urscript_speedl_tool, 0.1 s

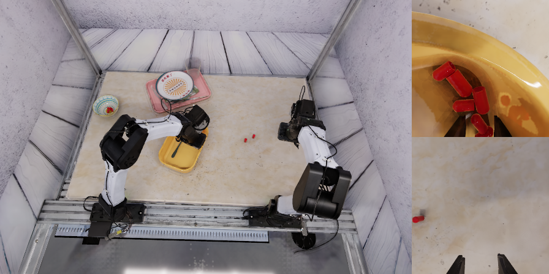R 341 829 471, 8 91 41, 98 0 -20, 29. L -25 932 481, 28 95 13, 84 -18 -51, 24. Camera 951, 1 87 48, 100 -1 0

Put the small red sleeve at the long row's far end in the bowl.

speedl(in_tool([0.000, 0.000, 0.000, 0.00, 0.00, 0.00]), a=5) # right
rq_move(167) # right
speedl(in_tool([0.003, 0.001, -0.004, -0.04, 0.03, -0.01]), a=5) # left
rq_move(185) # left
